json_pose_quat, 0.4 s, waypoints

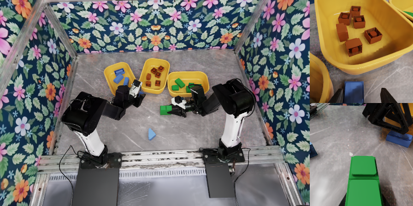R 262 -53 37, 2 95 -32, 100 -2 0, 31. L 366 109 56, 69 -52 -50, -60 -80 0, 46. Camera -156 36 896, 48 -1 -88, -4 -100 -1
{"right": {"position": [0.262, -0.053, 0.037], "rotation": [0.408, -0.580, -0.570, -0.415], "gripper": 0.031}, "left": {"position": [0.366, 0.109, 0.056], "rotation": [0.159, 0.823, -0.273, 0.472], "gripper": 0.046}}

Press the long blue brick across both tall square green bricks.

{"right": {"position": [0.261, -0.055, 0.034], "rotation": [0.406, -0.593, -0.564, -0.407], "gripper": 0.000}, "left": {"position": [0.370, 0.118, 0.030], "rotation": [0.132, 0.845, -0.250, 0.454]}}
